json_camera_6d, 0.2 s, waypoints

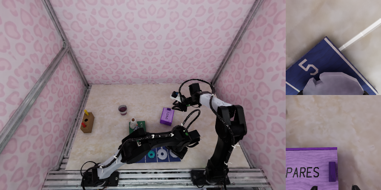R 222 79 944, -66 29 69, 32 -73 61, 37. L 196 351 815, 3 64 77, 78 47 -42, 61. Camera 884, -1 -64 -77
{"right": {"position": [0.222, 0.079, 0.944], "rotation": [-0.678, -0.622, -0.391, 0.315, -0.727, 0.610], "gripper": 0.037}, "left": {"position": [0.196, 0.351, 0.815], "rotation": [0.626, -0.610, 0.485, 0.779, 0.467, -0.419], "gripper": 0.061}}

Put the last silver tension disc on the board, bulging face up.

{"right": {"position": [0.224, 0.078, 0.945], "rotation": [-0.678, -0.624, -0.388, 0.322, -0.726, 0.607], "gripper": 0.036}, "left": {"position": [0.195, 0.362, 0.822], "rotation": [0.628, -0.603, 0.492, 0.778, 0.477, -0.410], "gripper": 0.056}}
